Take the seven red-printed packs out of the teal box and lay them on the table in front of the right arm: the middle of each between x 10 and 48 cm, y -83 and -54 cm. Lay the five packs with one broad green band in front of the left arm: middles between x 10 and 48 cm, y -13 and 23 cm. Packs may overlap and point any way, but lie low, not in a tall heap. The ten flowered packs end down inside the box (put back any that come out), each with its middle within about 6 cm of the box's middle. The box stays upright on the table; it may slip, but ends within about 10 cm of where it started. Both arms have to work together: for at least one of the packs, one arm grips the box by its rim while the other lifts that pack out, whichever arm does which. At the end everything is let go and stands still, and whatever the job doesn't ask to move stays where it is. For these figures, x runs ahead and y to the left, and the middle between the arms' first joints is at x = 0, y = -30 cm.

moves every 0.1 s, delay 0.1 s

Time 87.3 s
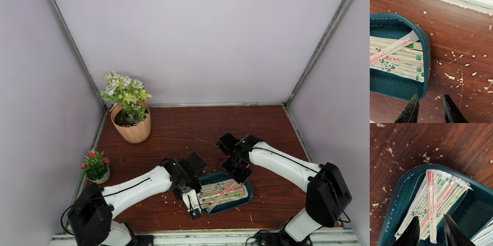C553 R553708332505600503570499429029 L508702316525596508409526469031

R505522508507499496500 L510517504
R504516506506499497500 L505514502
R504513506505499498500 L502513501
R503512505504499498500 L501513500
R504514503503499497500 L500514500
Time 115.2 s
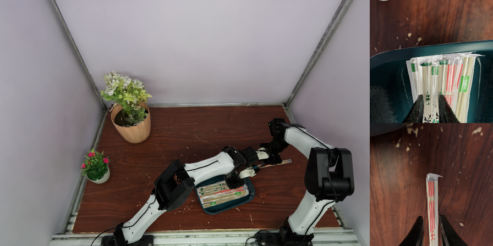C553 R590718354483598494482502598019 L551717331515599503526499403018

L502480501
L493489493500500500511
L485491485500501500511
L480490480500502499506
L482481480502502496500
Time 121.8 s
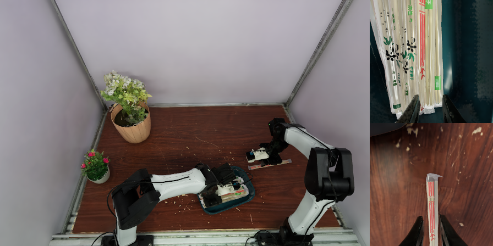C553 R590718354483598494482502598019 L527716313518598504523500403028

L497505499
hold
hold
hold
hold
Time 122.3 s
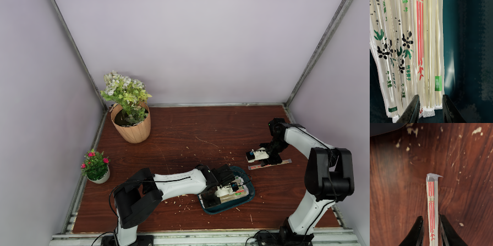C553 R590718354483598494482502598019 L526718312517599503523499403028

L500502500500501500491
L500504500500502500491
L500507500500502500494
L500509499
L499509499
L500509499
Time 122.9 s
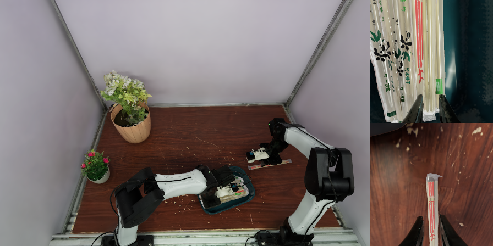C553 R590718354483598494482502598019 L526720312517599503522500402019

L500506499
L500503500
hold
hold
hold
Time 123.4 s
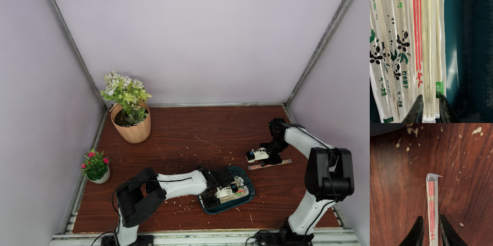C553 R590718354483598494482502598019 L526721313517599504522500402019

L499502499
L499503499
L499503499
L500502499
hold
hold
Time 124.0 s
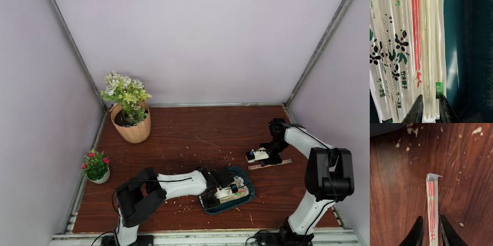C553 R590718354483598494482502598019 L526722312517599504521500402019

hold
hold
hold
hold
hold
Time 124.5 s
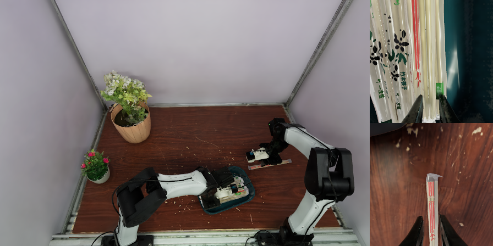C553 R590718354483598494482502598019 L526722312517599504521500402019

L500500499500500500481
L500500499500500500481
L500500500499500500492
L500500500500499500493
L500500500500500500493
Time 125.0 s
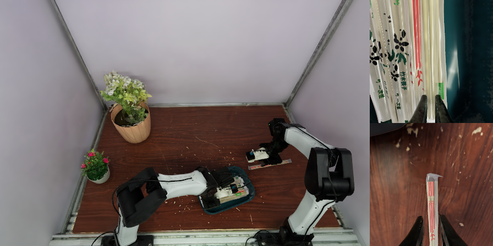C553 R590718354483598494482502598019 L526722312517599504521500402009

hold
hold
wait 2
L500486500
L500472500
L500459500
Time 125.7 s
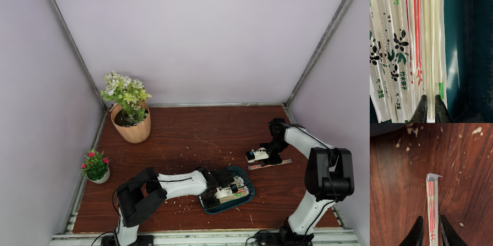C553 R590718354483598494482502598019 L526722312516599503521500402008

L502448501
L502442501
L500439500
L483455502
L466471505
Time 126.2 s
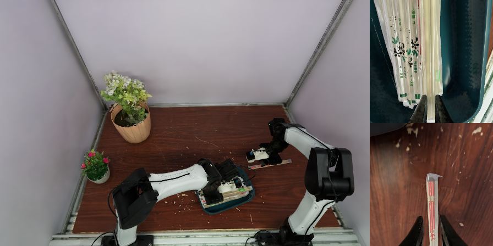C553 R590718354483598494482502598019 L527708313516599503521500402008

L457483506
L453490507
L457491507500501499493
L462491506
L462490507501502497493
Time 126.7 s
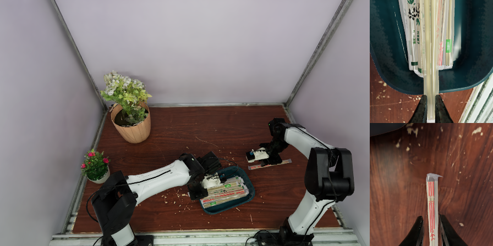C553 R590718354483598494482502598019 L511705316514599503524499403008

L461490507501503497493
L462491506501503497493
L462491507501503497493
L461492506501503498493
L462493505501504498493
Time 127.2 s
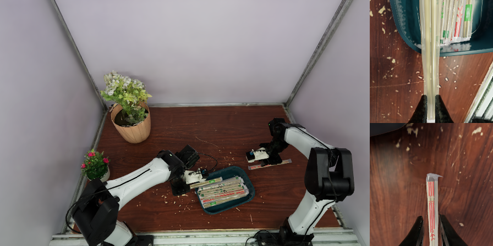C553 R590718354483598494482502598019 L494704320515599503526499403009

L461493504501504498493
L461494504501504498493
L463494504500504498493
L462494504500505498493
L462495503500505498493
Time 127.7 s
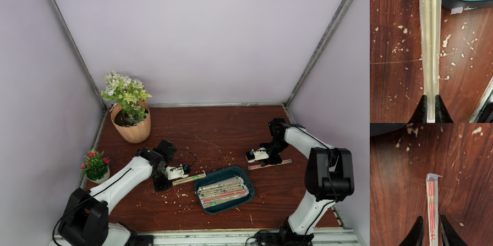C553 R590718354483598494482502598019 L477704323515599503528499404009

L463496502501505498493
L464500502501506498493
L465505503501506498493
L468507503501506498493
L471514505501506498493
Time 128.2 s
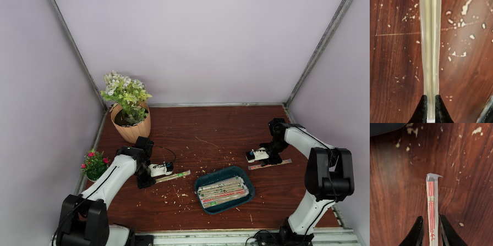C553 R590718354483598494482502598019 L460706326515599503528498404009

L474520507501506498493
L476523508501505498493
L481528508502505498493
L485531509503504497493
L489531509503504497493
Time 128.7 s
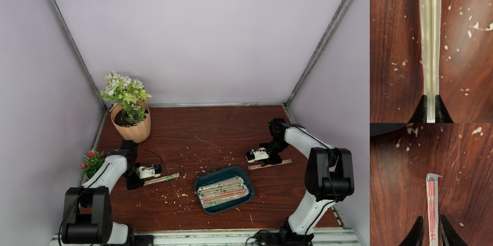C553 R590718354483598494482502598019 L449717328515599501527497404009

L494521508504503498493
L499511509505503498493
L502502507505503498514
L502500505503502498510
L503499501501501498507
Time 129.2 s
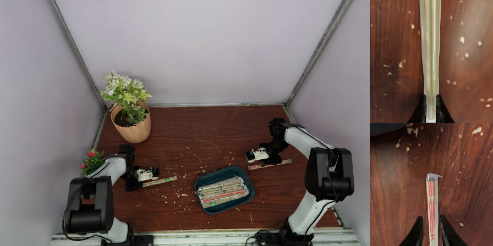C553 R590718354483598494482502598019 L446724330515599503524499403015

L503499499
L503499498
L503499498
L506479497
L510459497
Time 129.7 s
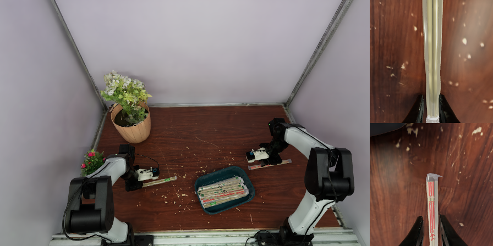C553 R590718354483598494482502598019 L446724330516599504524500403018

L526449497500500499534
L541447498502499499534
L548460492499498499519
L544471488497496500500
L536475491497494500500
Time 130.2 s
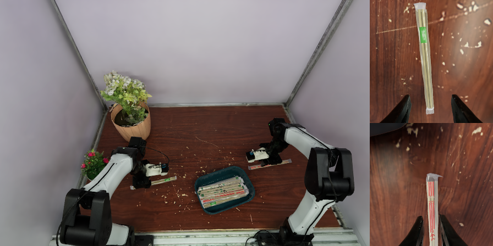C553 R590718354483598494482502598019 L459710330518598504518501402052

L536478496499493500500
L538481499501493501500
L538485500501493501500
L539490501501493501500
L538494503501493502500
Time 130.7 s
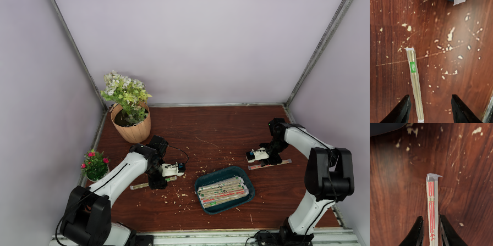C553 R590718354483598494482502598019 L476705327519598501518498402052

L538494505502494502500
L540494506503494502500
L542493508504494501500
L541493508505494500500
L543493509505494500500
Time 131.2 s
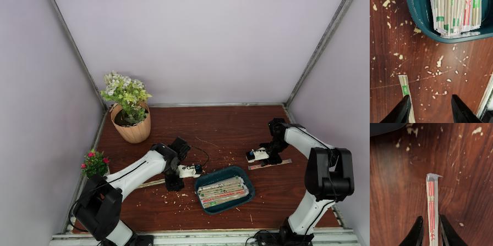C553 R590718354483598494482502598019 L492705325517599498518495402052

L544493509505494500500
L544493509505495500500
L544493508504495500500
L544493508504495500500
L543493507504495500500
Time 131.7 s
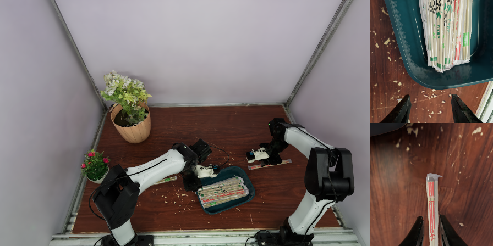C553 R590718354483598494482502598019 L509705325517599499519496402052

L542494505504495500500
L540494504504495501500
L538495504503496501500
L528495504503496501500
L521497504503496501500
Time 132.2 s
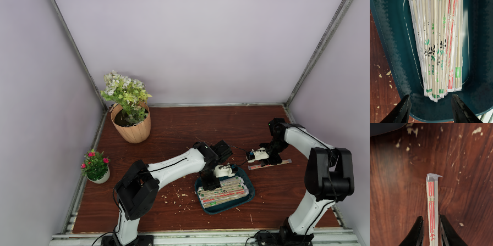C553 R590718354483598494482502598019 L526705326518598500520496402052

L517498504503496501500
L519499504503497501500
L518499504504497501500
L515499504504498501500
L513498504504498500500
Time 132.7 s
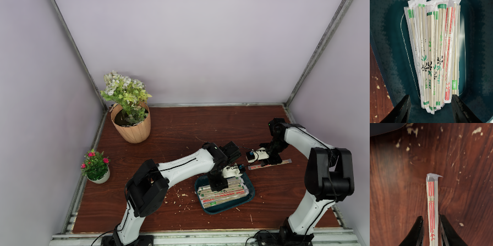C553 R590718354483598494482502598019 L533706326517599500521496402052

L512497505504498500500
L513497505503498500500
L514498505503498500500
L512498505503498500500
L507497504503498500500
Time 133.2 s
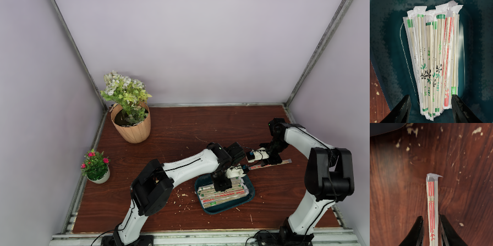C553 R590718354483598494482502598019 L537707326517599500521496402052

L505496503503498500500
L505495504504498500500
L504495504504498500500
L505495504504498500500
L504496504503498500500
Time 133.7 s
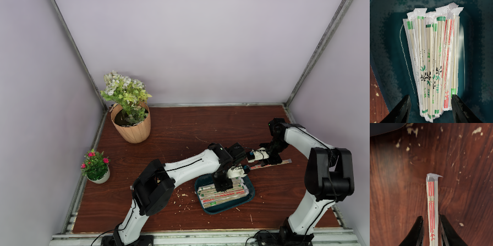C553 R590718354483598494482502598019 L537707326517599501522497402052

L503497503
L500500502
hold
hold
hold
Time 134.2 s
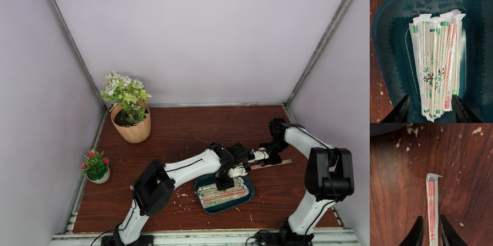C553 R590718354483598494482502598019 L538706327517599503524499403052

hold
L501508499
L502515499
L503520499
L502522499
L502519499
L502515500
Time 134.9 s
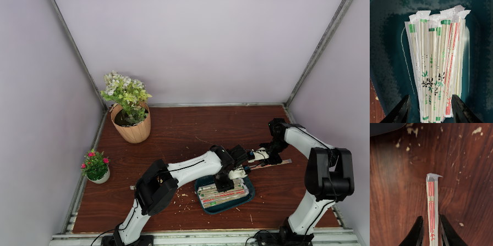C553 R590718354483598494482502598019 L539711327516599503523499403052

L502513500
L501513500
L501515499
L501514499
L500511499
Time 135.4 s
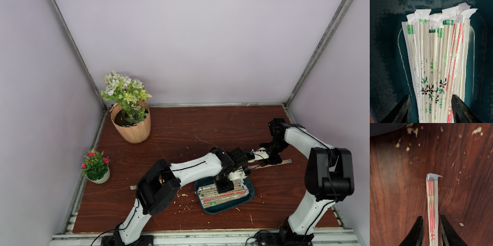C553 R590718354483598494482502598019 L540714327516599503523499403052

L499507499
L499505499
L499505499
L498505499
L498504499
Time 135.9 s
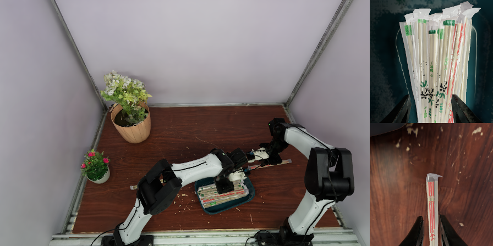C553 R590718354483598494482502598019 L540716327516599503523499403052

L499502499
hold
hold
hold
hold
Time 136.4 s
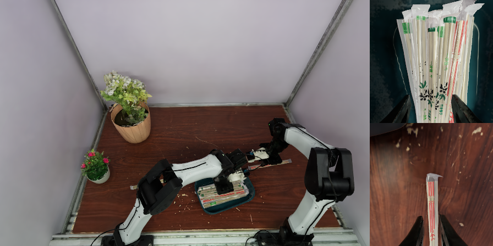C553 R590718354483598494482502598019 L539717327516599503523499403052

hold
L500499500500501500506
L500499500500500500506
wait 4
L500501500500500500491
L500503500500500500491
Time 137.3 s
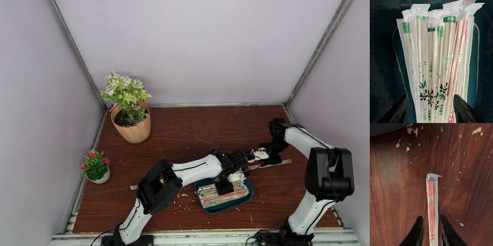C553 R590718354483598494482502598019 L539717327516599503523499403055

L500506500500500500494
L500508500
L500509500
L501510501
L501508501
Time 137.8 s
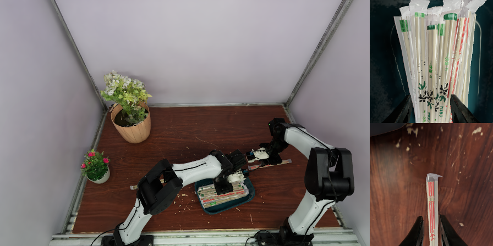C553 R590718354483598494482502598019 L539718327516599503523499403049

L501507501
L501506500
L500506500
L500506500
L500506500
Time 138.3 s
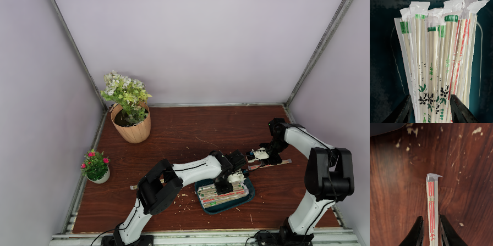C553 R590718354483598494482502598019 L540719327517599503523499403049

L500504500
L500502500
hold
hold
L500499500500501500460
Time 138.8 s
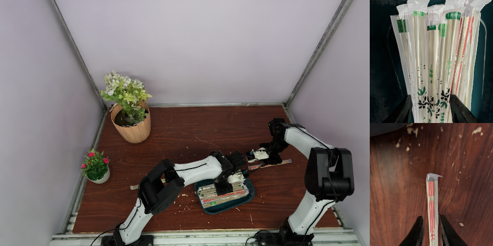C553 R590718354483598494482502598019 L540720327516599503523499403049

L500499500500500500460
L500499500500500500472
L500499500500500500487
L500499500500500500488
L500499500500500500488
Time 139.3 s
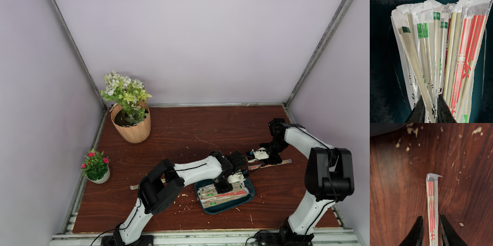C553 R590718354483598494482502598019 L540720327516599503523499403013

hold
hold
hold
hold
L500491500
L500484500
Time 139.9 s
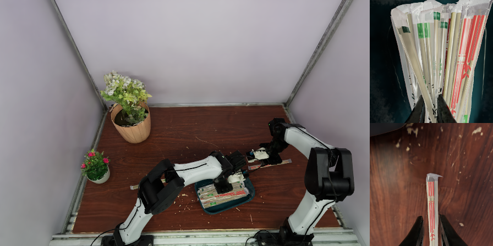C553 R590718354483598494482502598019 L539720327516599503523499403013

L500476500
L502469502
L503473502
L502479501
L501484500
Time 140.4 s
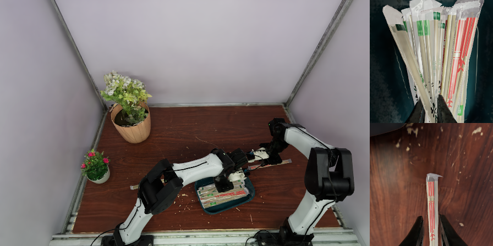C553 R590718354483598494482502598019 L539716327514599502523498403013

L501486501
L502485501502500497490
L503485502502500497490
L503486502502500497490
L503487502502500497490
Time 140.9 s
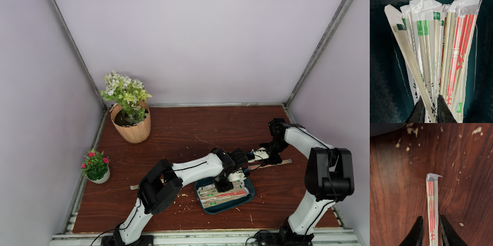C553 R590718354483598494482502598019 L539715326514599501523498403013

L503489502502500497490
L502494501
L502499501
L501502501
L501502501
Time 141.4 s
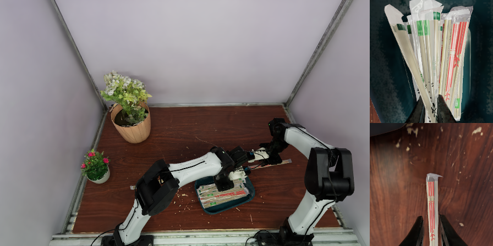C553 R590718354483598494482502598019 L539712327516599503523499403013

L501502501
L501502501
L501502501
L501502501
L501502500
hold
L500502500
L500502500
L500502500
L500502500
L499502500
L499502500
L499502499
L499492499
L499482500
L499473499
L497469498
L489480510498500503490
